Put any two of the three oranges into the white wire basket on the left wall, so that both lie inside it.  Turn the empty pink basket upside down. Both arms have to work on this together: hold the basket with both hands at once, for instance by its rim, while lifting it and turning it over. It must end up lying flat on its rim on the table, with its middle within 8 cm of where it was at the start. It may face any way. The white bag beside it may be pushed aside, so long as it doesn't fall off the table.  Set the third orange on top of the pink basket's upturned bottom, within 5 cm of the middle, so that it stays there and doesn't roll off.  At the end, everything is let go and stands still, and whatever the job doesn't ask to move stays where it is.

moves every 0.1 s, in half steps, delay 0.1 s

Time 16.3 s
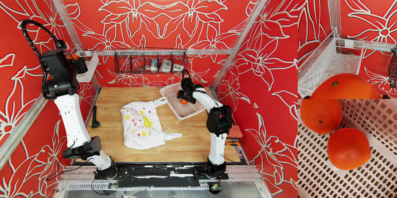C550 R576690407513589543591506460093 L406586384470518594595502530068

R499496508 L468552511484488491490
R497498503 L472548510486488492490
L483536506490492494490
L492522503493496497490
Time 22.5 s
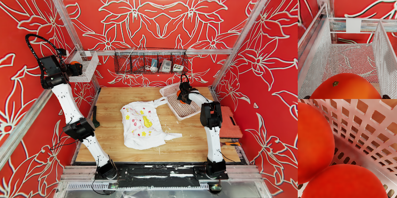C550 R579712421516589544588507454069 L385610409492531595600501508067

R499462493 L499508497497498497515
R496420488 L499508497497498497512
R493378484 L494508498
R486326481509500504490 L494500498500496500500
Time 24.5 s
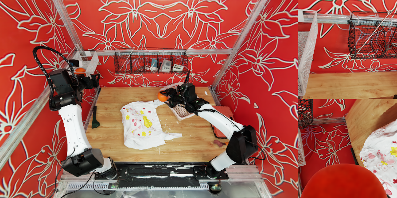C550 R519651379419535547528594479069 L427610382519525595598490483091

R465410464520478530490 L670476444530560516500
R481430473520486521490 L667486440532568517500
R486440475517488516490 L666492438534576516500
R488444476518488514490 L664496435536580512500
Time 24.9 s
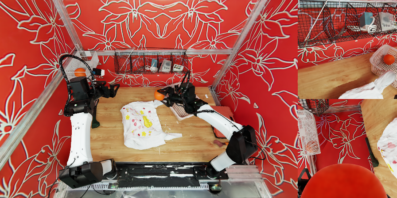C550 R516647378415528544521596481069 L454621375550528582587487452091

R488444476518488514490 L664498435537582509500
R491448479517490511490 L650490438541576506500
R493460484514494508490 L633484444544568503500
R497478492509496506490 L599468458546554499500
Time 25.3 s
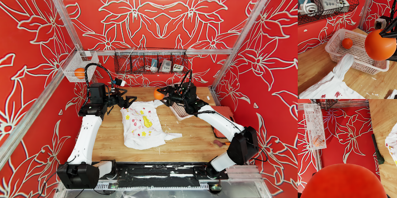C550 R514641375412521542517598488069 L479633366578529555561484422091

R498494499 L574460472544542498500
R498504504 L542448487542526498500
R500508504 L521442491540514497500
R500508504 L509438495538508498500
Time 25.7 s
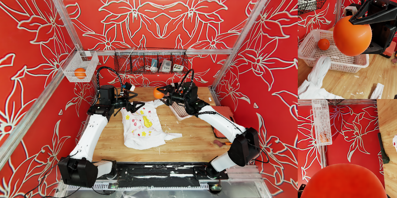C550 R514639375411518541515598491069 L488636363586526543548486413091

R500508504 L506440496538506498500
R500508504 L506438496536506497500
R500508504 L506438496535504499500
R500508504 L504444495533504498500
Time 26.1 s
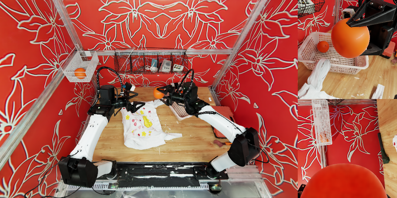C550 R514639375411518541515598491068 L489635364587524543546489412091

R500508504 L502450494527502498500
R500508504 L500456496522502498500
R500508504 L501470498513500499500
R500508504 L499484502
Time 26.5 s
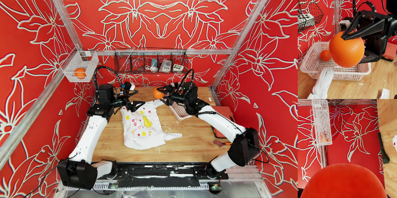C550 R514639375411518541516598491068 L489629363588518544545499411091

R501506503
R501504503
L499504502
L499504502
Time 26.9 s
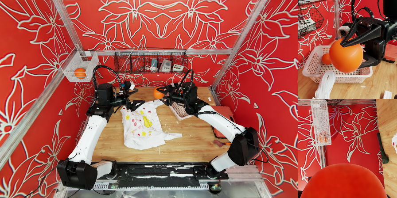C550 R514640375411519541516598490068 L489628363588517544545500411091

L499504502
L499504502
L499504502
L499504502
L499506502
L499506502
L499506502
L499504502
L499504502
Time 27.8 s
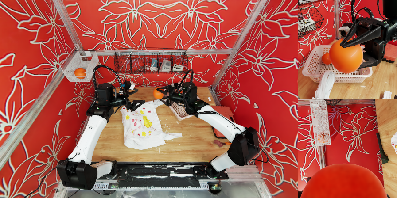C550 R514640375411519541516598490068 L489628363588518544545500411091

hold
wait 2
L514504508
L528504516
L560506533
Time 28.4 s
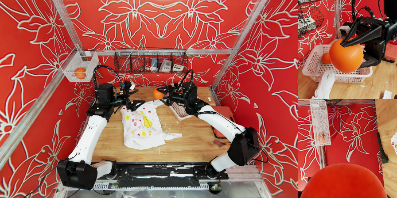C550 R514640375411519541516598490068 L491629363588519544545499411091

L580504552500498500500
L595504564
L595502569504492500500
L578500564507490499500
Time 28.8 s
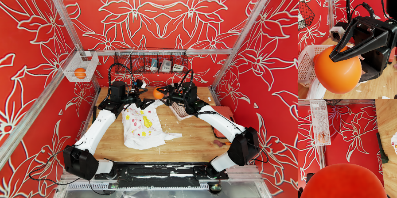C550 R514640375411519541516598490068 L507633369589522540542496409091

L564496556508490497500
L540490544509492495500
L529488535509492495500
L514484523509494495500
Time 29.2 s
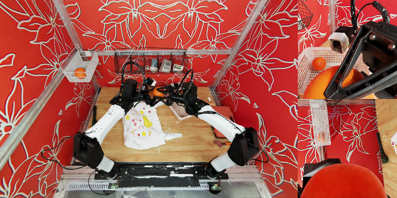C550 R514640375411519541516598490068 L516635375588523542544497410091

L507484516508496497500
L504486512508498497460
L502488512508498497460
L503490508506500496475
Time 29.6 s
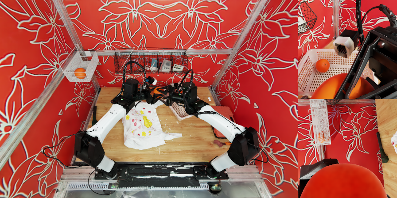C550 R514640375411519541516598490068 L516634377587522545547498412066

L507490503506502496482
L506490502506502496482
L506490502506502496482
L504490502505502498490
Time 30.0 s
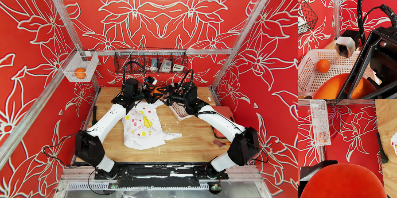C550 R514640375411519541516598490068 L516634377587522545546498411066

L502490501
L503490499
L503492499
L503492499
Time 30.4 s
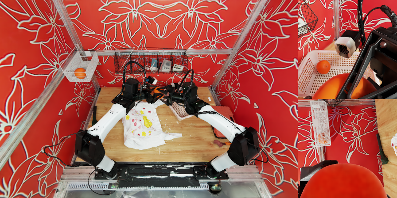C550 R514640376411519542516598490068 L516634377587521545546498411066

R497500497 L501492498
L501494498
R499502497 L501494498
L501494498
L501494498
L501494498
L501494498
L501496498
L501496498
L501496498
L501496498
L501496498
L501496498
L501496498
L501496498
L501496498
L501496498
L501496498
hold
R499502497
R499504497498500499525
R499504497498500499525
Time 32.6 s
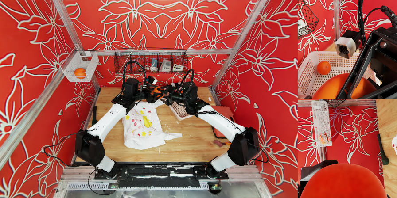C550 R514640376411518542516598490075 L517633377587520545546499411066

R499502497499500497517
R503500503 L495512502
R503498503 L495512502
R503498503 L497512503
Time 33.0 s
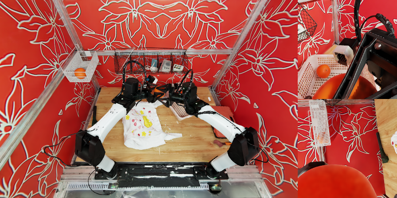C550 R514640375411519541516598488092 L517631377588519544545501411066

R503498503 L497512503
R503498503 L497512503
R516496498 L484508496
R530494490 L471506491
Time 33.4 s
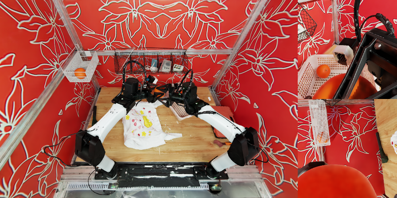C550 R514640375411520541517598489092 L517631377588519544545500411066

R562488475 L443496477
R591484461502504501500 L415488465495494502490
R615520503494528487500 L370466473497472503490
R618562544487548473500 L350446482497456503490
